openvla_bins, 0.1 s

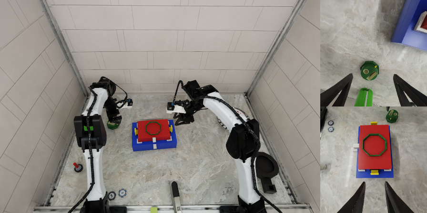R 84 73 894, -58 57 58, -9 -75 65, 40. L -248 55 994, 15 57 80, 34 73 -59, 89. Camera 886, 1 -65 -76

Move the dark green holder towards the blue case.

128 128 128 128 128 128 114 127 128 130 128 127 128 254
